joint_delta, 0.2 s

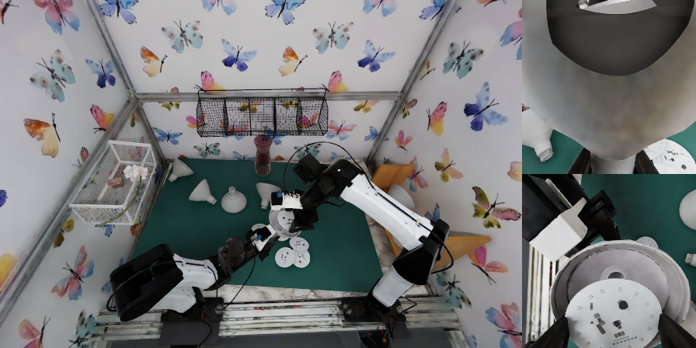R joints 43 97 101 -79 -22 -47, 214 -19 256, -7 46 -88, 100 6 -5, 77. L joints -54 75 9 61 -2 11, 211 27 168, 61 -79 -9, -78 -59 -20, 33. Camera -149 81 885, 66 0 -75, 0 -100 1

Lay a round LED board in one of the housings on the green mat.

R515475441579514523490 L500500500500500500467
